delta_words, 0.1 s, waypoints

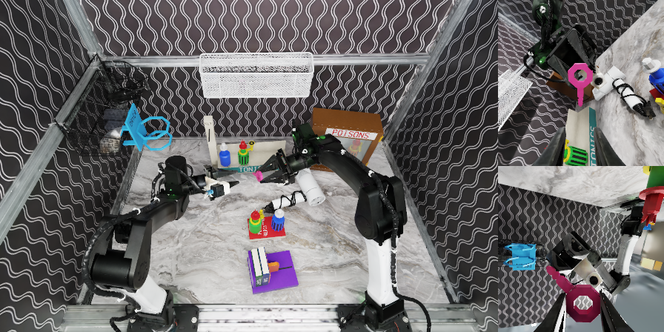R 36 658 485, -93 22 -29, 32 13 -94, 33. L -53 674 489, 95 12 30, 10 78 -62, 30. Camera 888, -1 78 62, 100 1 0

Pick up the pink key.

R left 2 up 7 near 1 tipaway 1 ccw 1 tipleft 2 close 11 L up 1 ccw 1 open 1
